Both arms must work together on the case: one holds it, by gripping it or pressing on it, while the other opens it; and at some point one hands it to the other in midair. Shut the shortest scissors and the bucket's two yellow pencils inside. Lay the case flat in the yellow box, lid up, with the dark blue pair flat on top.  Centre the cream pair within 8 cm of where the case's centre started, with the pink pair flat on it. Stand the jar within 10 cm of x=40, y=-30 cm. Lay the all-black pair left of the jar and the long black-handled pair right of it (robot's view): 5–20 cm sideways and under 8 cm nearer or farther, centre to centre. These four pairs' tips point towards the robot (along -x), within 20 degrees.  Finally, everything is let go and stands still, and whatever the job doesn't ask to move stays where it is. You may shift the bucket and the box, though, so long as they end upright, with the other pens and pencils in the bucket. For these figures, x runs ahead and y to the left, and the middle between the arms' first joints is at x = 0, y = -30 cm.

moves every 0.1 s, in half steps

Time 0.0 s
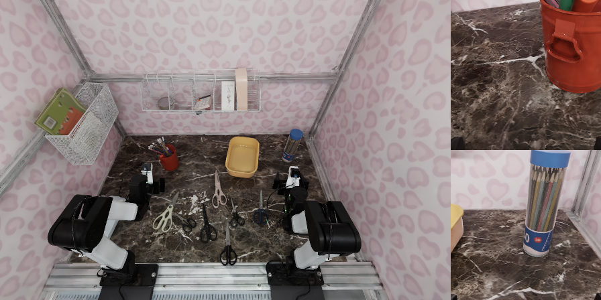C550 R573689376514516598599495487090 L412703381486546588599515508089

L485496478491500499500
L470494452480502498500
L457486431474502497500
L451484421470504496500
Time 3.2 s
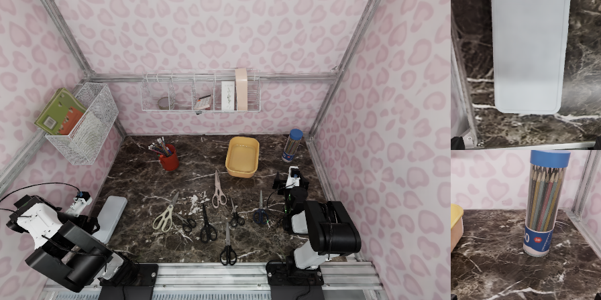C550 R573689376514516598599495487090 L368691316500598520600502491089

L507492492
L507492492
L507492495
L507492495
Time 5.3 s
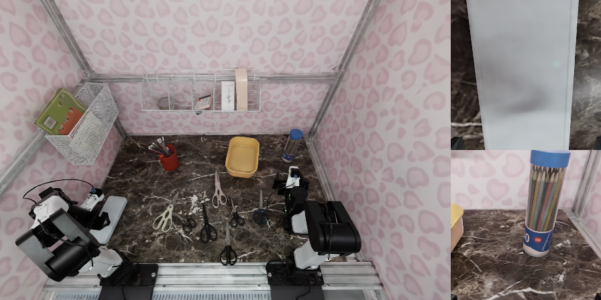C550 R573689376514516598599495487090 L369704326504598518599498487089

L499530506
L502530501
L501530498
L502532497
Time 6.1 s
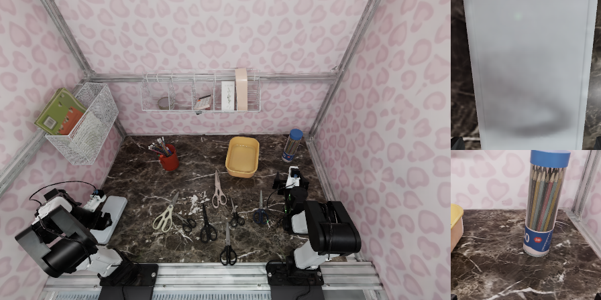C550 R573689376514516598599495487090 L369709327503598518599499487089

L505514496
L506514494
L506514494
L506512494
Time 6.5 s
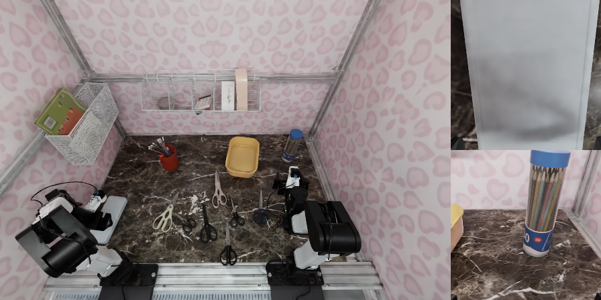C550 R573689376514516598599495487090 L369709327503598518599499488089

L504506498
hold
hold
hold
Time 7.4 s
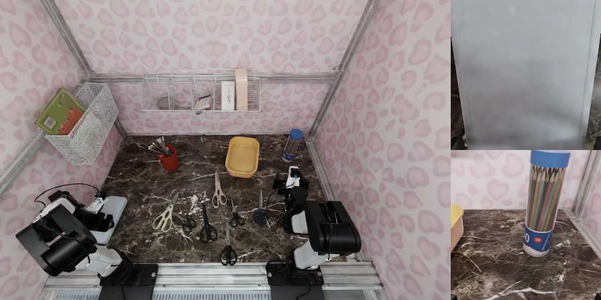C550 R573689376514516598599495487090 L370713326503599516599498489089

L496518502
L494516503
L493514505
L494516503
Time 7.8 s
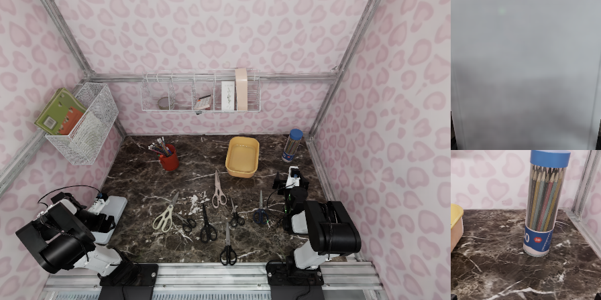C550 R573689376514516598599495487090 L370716326503599516599499489089

L495514501
L495514501
L495514501
L495512501
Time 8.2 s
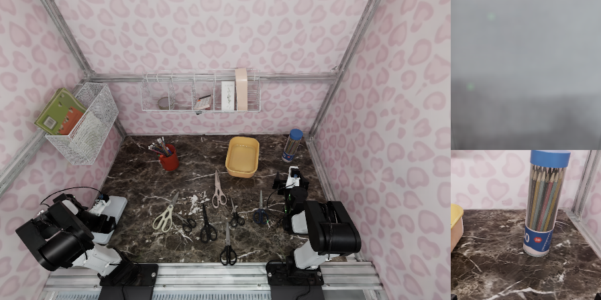C550 R573689376514516598599495487090 L369718326503599516599499489089

L496506502
L495502501
hold
hold
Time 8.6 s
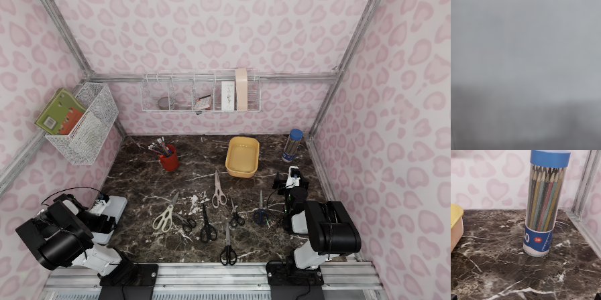C550 R573689376514516598599495487090 L369719327503599517599499489089

L498500499500502500460
L500500500500502500460
L500500500500502500460
L500500500500502500460
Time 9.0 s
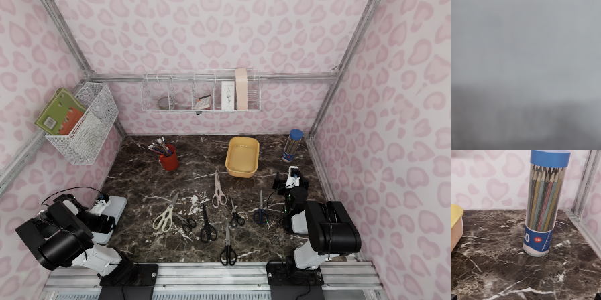C550 R573689376514516598599495487090 L369719327503599517599499489082

L500500500500502500460
hold
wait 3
R483496493493492500500 L500476500
R467494485488484500500 L500450500
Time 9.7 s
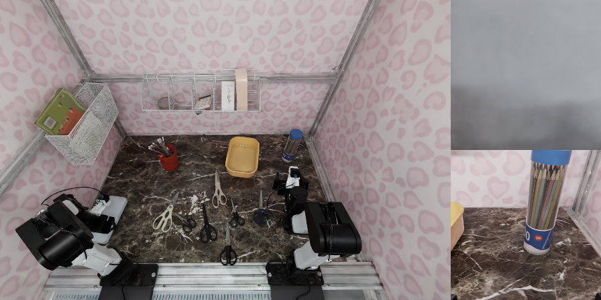C550 R573689375514517598599495487090 L369719327503599517599499488082

R442488476481472501500 L496434502
R423494469474462501500 L494420506
R412508465467456502500 L494418506504498505490
R410516464462452501500 L500420504
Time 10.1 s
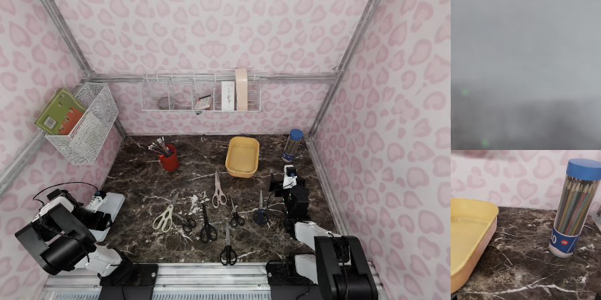C550 R563682371496522597600496505090 L369710327503599516599499487082

R408518463465450501500 L530436513501514498490
R407516460468448503500 L557448521499530497490
R430516469476462502500 L554462519499526497490
R430508469482460503500 L559466522500530496490
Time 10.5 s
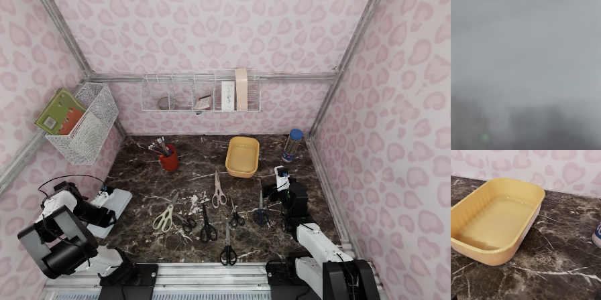C550 R552683366477533592597499525090 L375706329508599513597496475082

R424496468488456505500 L560464528502534497490
R438486476494464506500 L544464528505526499490
R431474476500462507500 L555464532506530497490
R424472472501458510500 L562462533507534495490
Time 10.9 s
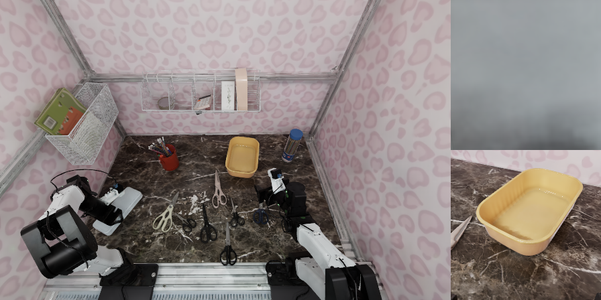C550 R543685362459538583590505543090 L385704332512599508590492458082

R437472477503464506500 L549464528507526495490
R433466475507462511500 L560464532508530493490
R428464472511458513500 L566464534508532491490
R439466478510466510500 L555468529509526492490
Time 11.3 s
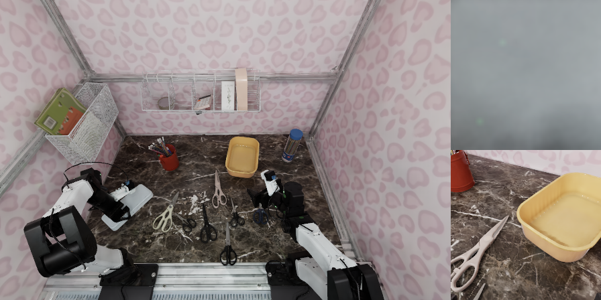C550 R533683358443535574581509558090 L394702336516599506580491441082

R432462477515464513500 L563468532509530489490
R427464474516460516500 L570472531508532486490
R440468479514468515500 L556472528507526488490
R437468473517468519500 L567474532506530485490
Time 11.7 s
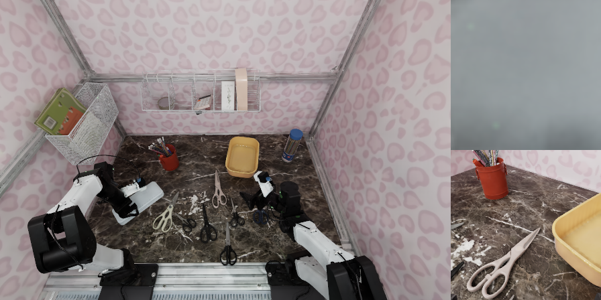C550 R525680355431529566571510570090 L402700340520598505569490429082

R430468469519464523500 L573472530506534485490
R443476471515472518500 L557476526505526487490
R441470470518472522500 L567474527507530483490
R435460469524470526500 L573472530508532482490
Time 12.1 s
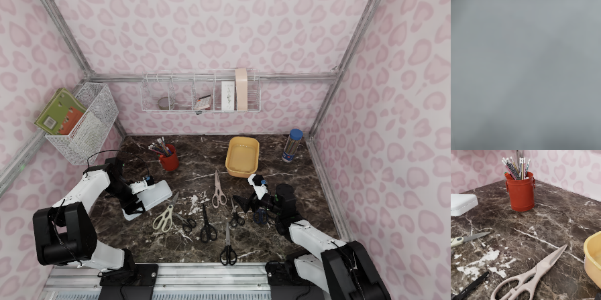C550 R515678351419519556558510581090 L411699344525597502555487417082

R446468473519474523500 L558474527506526485490
R440470479521478524500 L569472528508530482490
R430464485526480527500 L572472528508532482490
R435470488521482524500 L562472524507526483490
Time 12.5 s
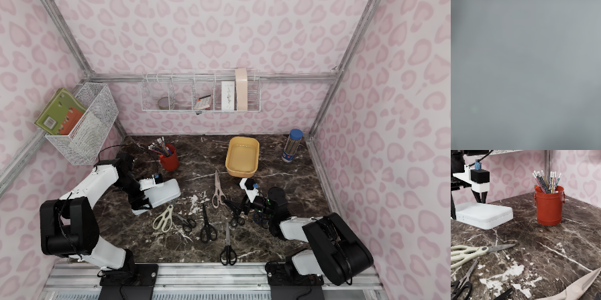C550 R504680347411510544545511589090 L421697348530595500539487409082

R444474505519492520500 L575470527508532482490
R449466521521500516500 L579470527509534480490
R459468523517502514500 L563472523508526482490
R478472518513504510500 L571472525509530480490
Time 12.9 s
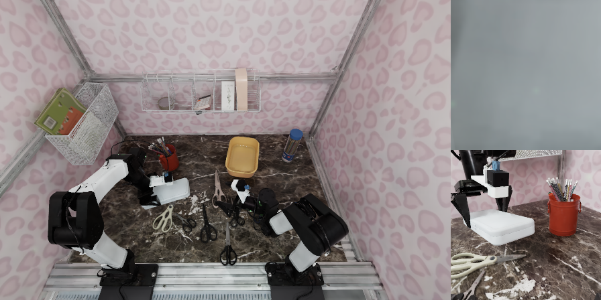C550 R497680348409504541541508591090 L430696352535594497522489403082

R496472511509506508500 L576470528510534478490
R498476508506504506500 L564472525509526480490
R496480507504502505500 L576470525510530478490
R495480504504502505500 L580468525511534476490
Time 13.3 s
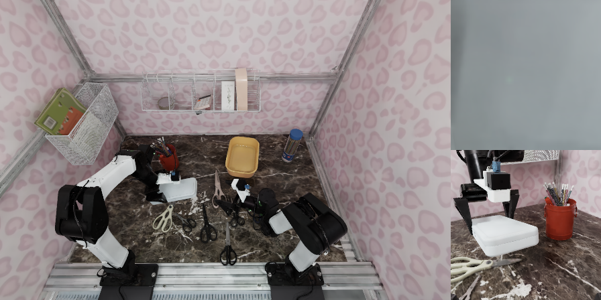C550 R497679349409502542542507590090 L439695355539592494505492400082

R495482504504502505500 L566470526510526478490
R499486502 L574468524511530476490
R499490502 L575468522511532476490
R499492502 L566468522510526478490
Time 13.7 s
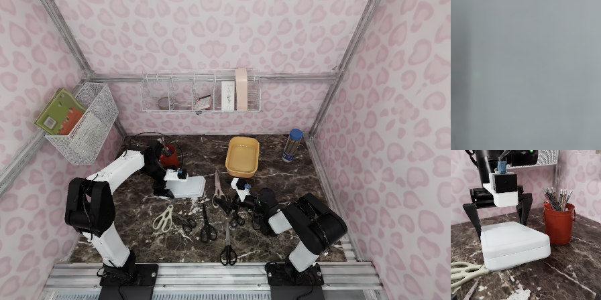C550 R496678350410500543543507590090 L448693360544589493489497401082

R500496500 L568470518510526478490
L561472514509524477490
L559470518508522479490
L556472516508520479490
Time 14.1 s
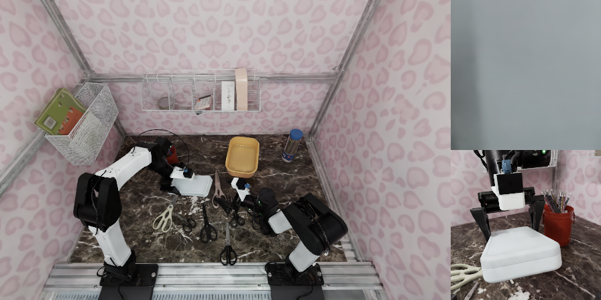C550 R496677350410499543543506590090 L456692363548587491476503403082

L542472508506514482490
L536474505505512484490
L534474506504510486490
L537474508502510485490
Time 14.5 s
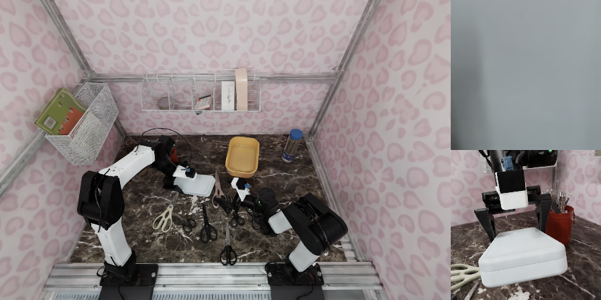C550 R496677350410499543543506590090 L459692364550586490470507405082

L536474505502508485490
L536474502502508485490
L536474502502508485490
L532474505502508485490
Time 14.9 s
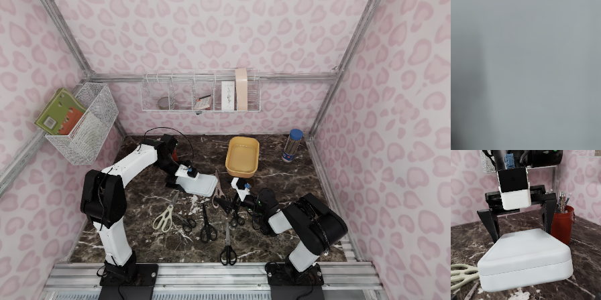C550 R496677350410499543543506590090 L462691365551585490466509406082

L526476503501504487490
L521478500500502488490
L517478498497500489490
L517478498497500489490
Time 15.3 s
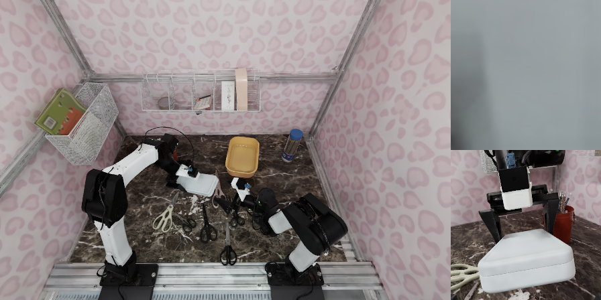C550 R496677350410499543543506590090 L463691365552585489465510407082

L517478498497500489490
L515482497498500492490
L511488497499500495490
L506494497
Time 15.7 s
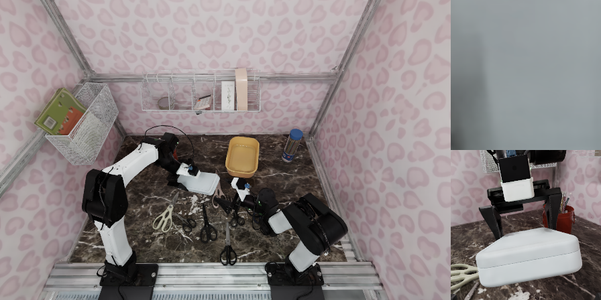C550 R496677350410499543543506590090 L465689365555582489464511407082

L503496499
hold
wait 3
R491504504
R479508509499500502500
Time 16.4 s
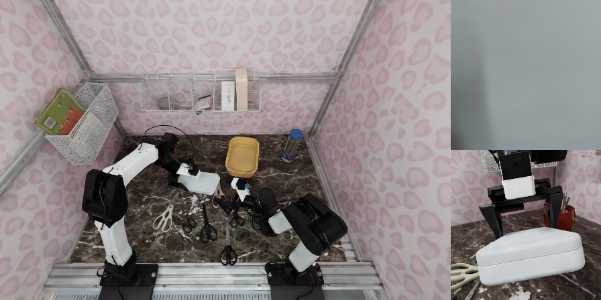C550 R496677349409499542542506591090 L465688365556582488465511407082

R465516517498502503500
R456522528496506502500
R452518535497508505500
R454512536499510506500
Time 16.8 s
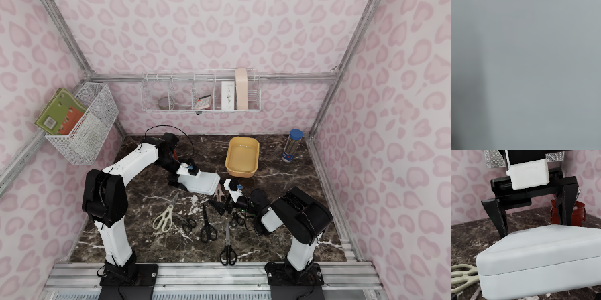C550 R490681350409500541541508591090 L465688365556582488465511407082

R460512537499510506500
R466514536498510503500
R474510533498508503500
R479510529499508502500
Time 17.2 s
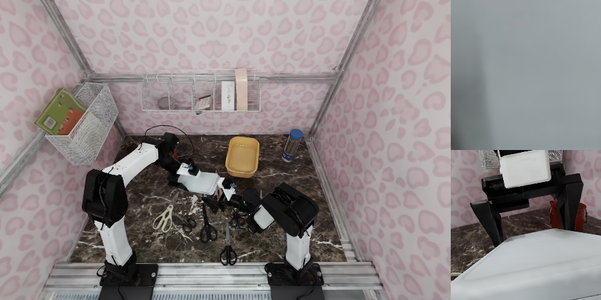C550 R483683353409499542542509590090 L465688365556582488465511407082

R487510523499506502500
R492510518
R496508514
R496506514
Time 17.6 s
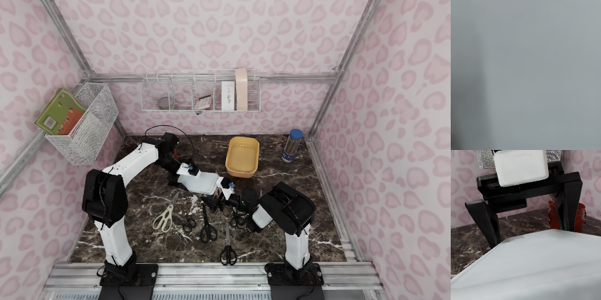C550 R482683354410499543543509590090 L465688365556582488465511407082

R498504520
R500504523500504500500
R504504525
R507504525501502498500
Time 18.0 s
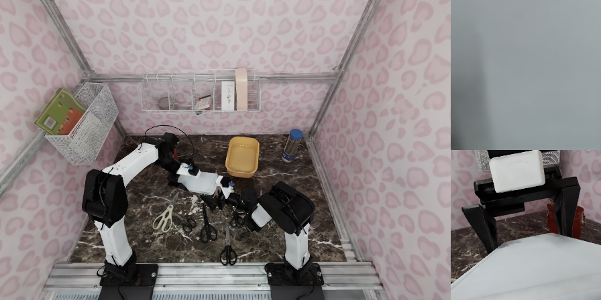C550 R482682356410497544544508590090 L465688365556582488465511407082

R504508521
R503510515
R499512509504496493500
R498510508509494492500
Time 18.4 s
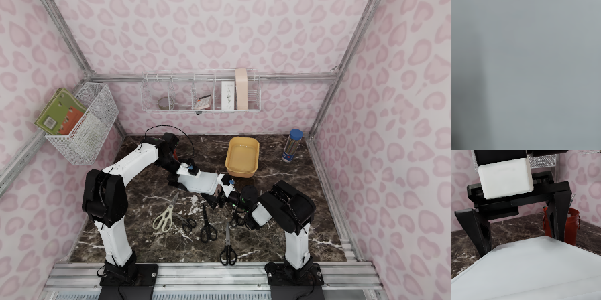C550 R482682357410497544544508589090 L465688365556582488465511407082

R497508510516492488500
R497508510521490484500
R497510510521490484500
R498512508519490483500
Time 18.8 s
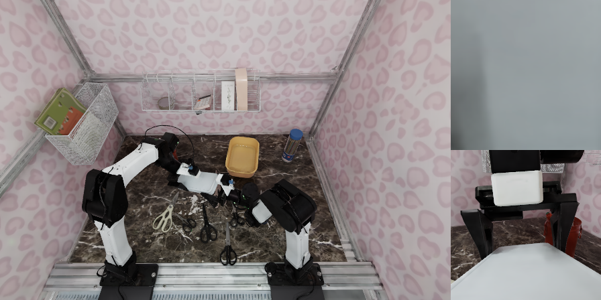C550 R482680358408496539540496592090 L465689365556582489465511407082

R497514505512492486500
R497516505506494490500
R498512503502496492500
R498510503
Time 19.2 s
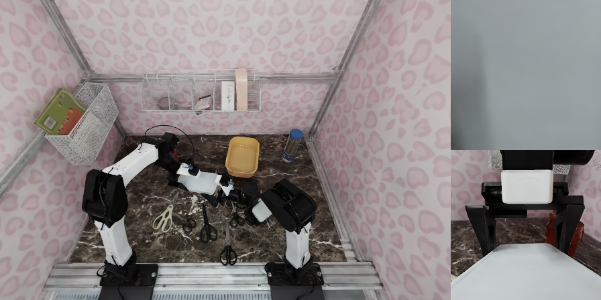C550 R482681358407497537537491592090 L465689365556582489465511407082

R498510503
R497508501
R498506503
R500506504
R498502503499500497482
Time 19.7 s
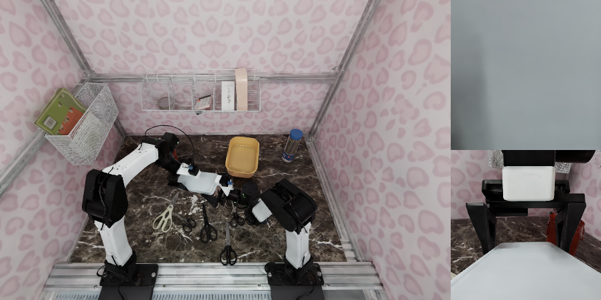C550 R482681358407497537537491592088 L465689365556582489465511407082

R496498502499500497482
R496498502499500497486
R496498502499500497486
R496498502499500497486
R496498502
R496498502
R496498502
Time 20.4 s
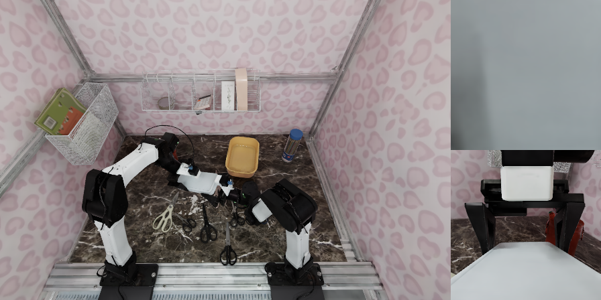C550 R482681358407498537537491592086 L465689365556582488465511407082

R496500502
R496500502
R496500502
hold
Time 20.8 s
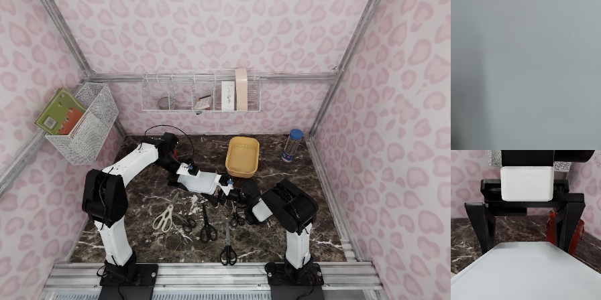C550 R482681358407498537537491592086 L465689365556582489465511407082

hold
hold
L501500498500500500514
L501500498500500500507
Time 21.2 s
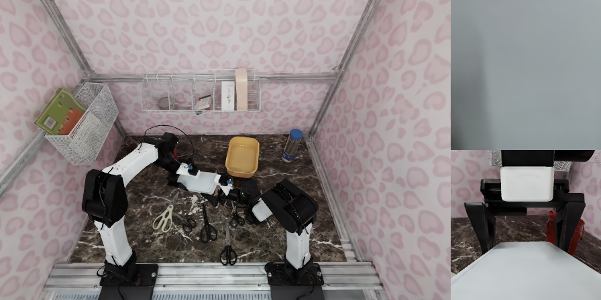C550 R481681358407499537537491592086 L465689366556582489465511407082

L501500498500500500506
R502494501
R504490500505500503490
R504490500505500503490
R503490499505500503490 L500498504
R503490499505500503490 L501498510
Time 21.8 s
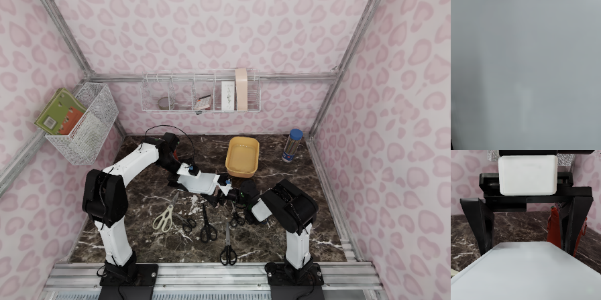C550 R481682358407501537537492593086 L465688365556582489465511407088

R503490499505500503490 L502498517501498498500
R503492499 L504500525
R503496499 L504506525
R500502496 L505510524498498499500
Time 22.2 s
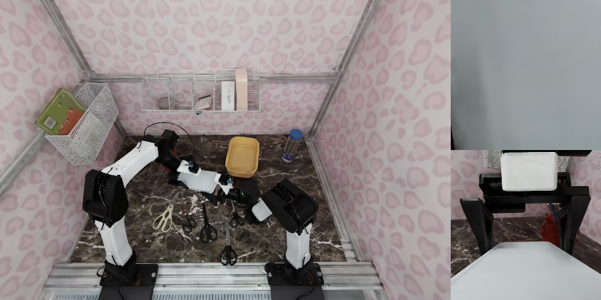C550 R482680359408497539539490591086 L466685367556582490465513407088

R499508495 L503520518
R496510491497496498490 L504522514
R496510491497496498490 L501514514498498499500
R496510491497496498490 L497506517501496498500
R498510492497496498490 L492494518502496497500
R498510492 L487482518505496496500
R497508494 L483468522507494495500
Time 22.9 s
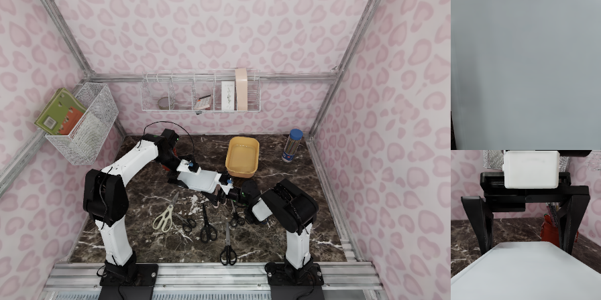C550 R482680359408497539539490591086 L466685367556582490465513407088

R497510494 L482458524511494493500
R499510495 L480448530517492491500
R499510495 L483440534519494490500
R498508496 L484436535522494490500
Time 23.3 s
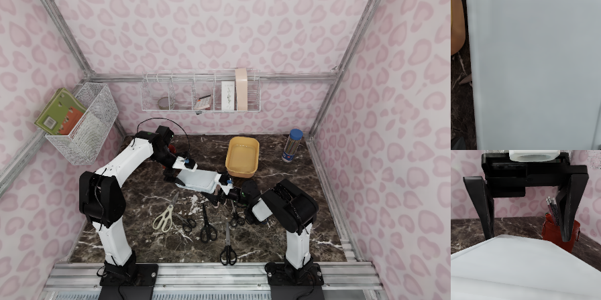C550 R482680359408497539539490592086 L462681368557582493468514406088

R498506496 L486436536523494488500
R498502496 L480436519523496488500
L472434500523496488500
R499496502 L470448476523496488500
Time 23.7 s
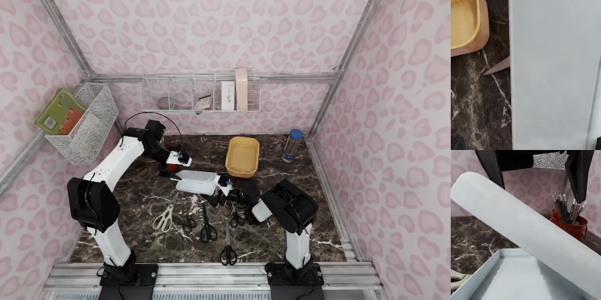C550 R481681357406499535535491593086 L458670370560580505474525407088

R504494509 L472470456520496489500
R509494517502508501490 L483494462512498491500
R510494519502510501490 L497520482509500492500
R510494519502510501490 L508536498508500493500
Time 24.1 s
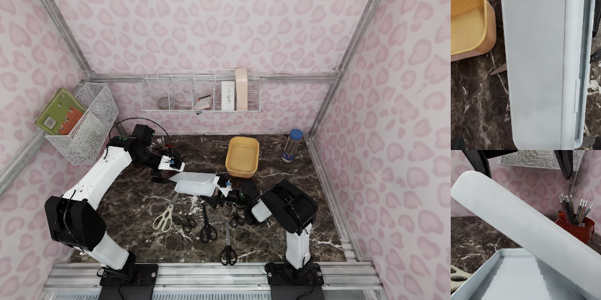C550 R480681356406499533533491594086 L455666364562577512477533409088

R507494516502508501490 L509548496506498494500
R505496512502506501490 L510536499507498495500
R504496509 L511522504507498495500
R501496505 L514516508507498495500
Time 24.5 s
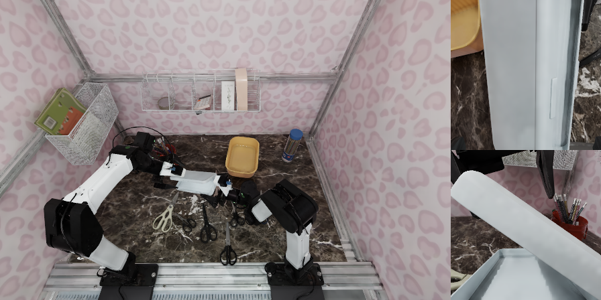C550 R481681357407499536536491593086 L455673362563576515478535409088

R501496503 L516520509505498496500
R499494502 L513524505
R497496501 L513522505
R497496501 L511520504504498498500
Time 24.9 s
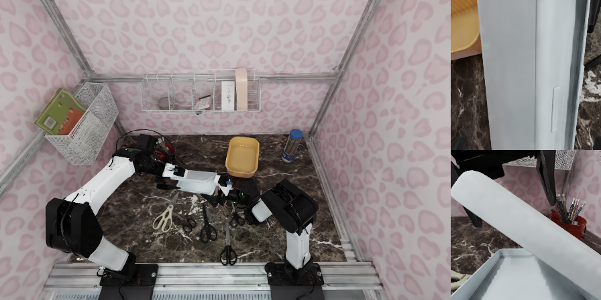C550 R481681357407499537537491593086 L457675363564575516479537409088

R497496501 L508516502
R497496501 L503514502
R499496502 L502508504
R498496499 L501508503
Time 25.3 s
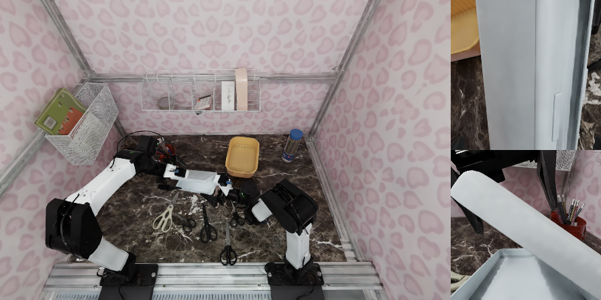C550 R481681358407499537537491593086 L458676363565574518480539410088

L500510500
L501510498
L501508498
L500506500
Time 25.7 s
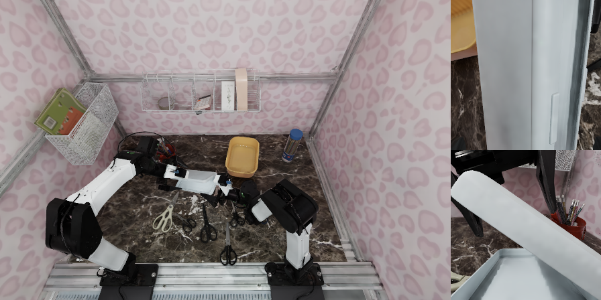C550 R481681358407499537537491593086 L458677363565574517480538410088

hold
hold
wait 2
L505508507
L510512515
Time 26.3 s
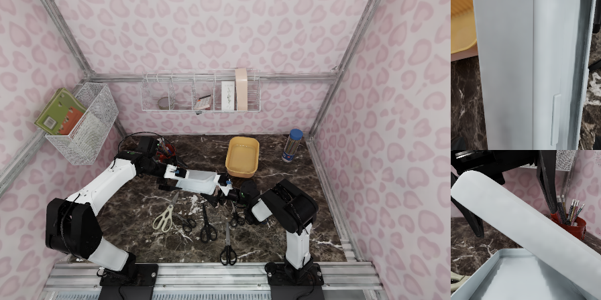C550 R481681358407499537537491593086 L458677364565574518480539410088

L516510532
L519508548500500500500
L517496563501498498500
L513482570505496499500
